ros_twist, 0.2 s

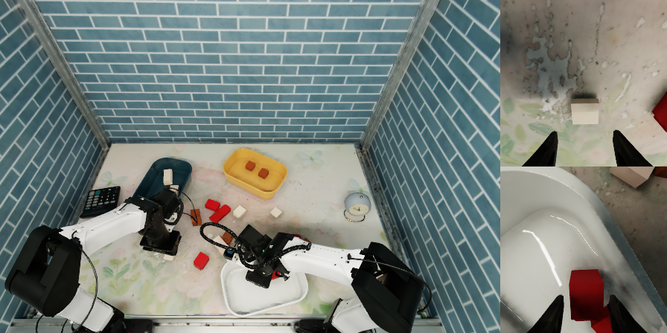R 159 -85 46, 13 20 -97, 94 -33 5, 43. L 227 197 54, 0 -1 -100, -21 -98 1, 54. Camera -133 -62 901, 64 -1 -77, 0 -100 1

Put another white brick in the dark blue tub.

right_twist: {linear: {x: -0.033, y: -0.048, z: 0.142}, angular: {x: -0.06, y: 0.13, z: 0.03}}
right_gripper: {position: 0.043}
left_twist: {linear: {x: -0.013, y: 0.005, z: -0.090}, angular: {x: 0.01, y: 0.06, z: -0.01}}
left_gripper: {position: 0.054}
